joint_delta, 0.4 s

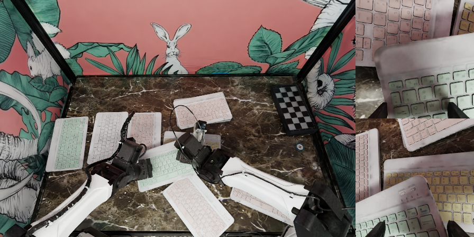R joints 51 101 69 -26 17 54, 315 1 112, 55 20 -81, -8 -95 -29, 66. L joints -24 77 40 -31 2 -34, 254 179 65, 33 -19 -92, 12 -96 24, 66. Camera 38 31 865, 48 2 -88, 0 -100 -2

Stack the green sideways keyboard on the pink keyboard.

R454488468556371434499 L445572600611495450499
